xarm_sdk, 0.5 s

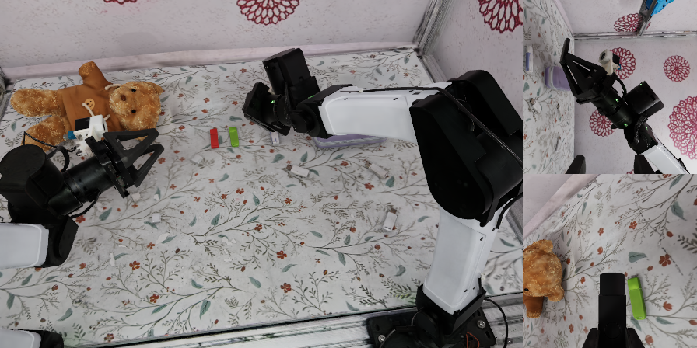R 449 -53 119, 66 42 -62, -11 -77 -63, 18. L 315 127 198, 53 -85 2, -4 0 100, 37. Camera -117 -1 691, 57 -7 -82, -12 -99 0
right.set_servo_cartesian([449.0, -52.6, 119.2, -134.4, -27.4, -33.5])
right.set_gripper_position(165)
left.set_servo_cartesian([314.7, 127.5, 198.4, 88.8, -2.0, 32.2])
left.set_gripper_position(342)

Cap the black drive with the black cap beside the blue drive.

right.set_servo_cartesian([455.9, -61.3, 39.9, -179.2, -29.7, -0.6])
right.set_gripper_position(0)
left.set_servo_cartesian([327.8, 142.5, 186.9, 90.1, -0.1, 38.8])
left.set_gripper_position(348)
